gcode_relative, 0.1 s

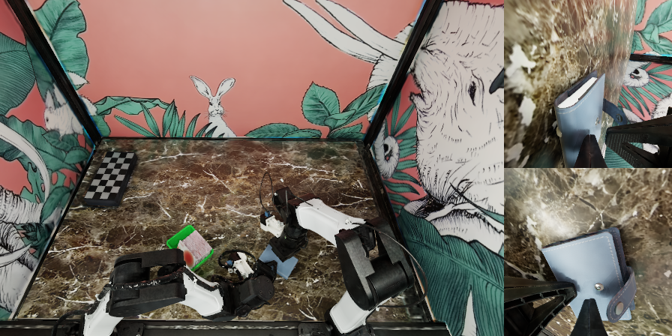R 213 -173 44, -13 17 -98, 59 -78 -21, 0. L 193 -148 25, 73 -53 -43, 36 -24 90, 0. Camera -128 -75 881, 63 -1 -77, 0 -100 1

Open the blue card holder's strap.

T1 G91 G1 X5.3 Y-4.2 Z-1.5 A2.1 B3.8 C-0.4 S0.0
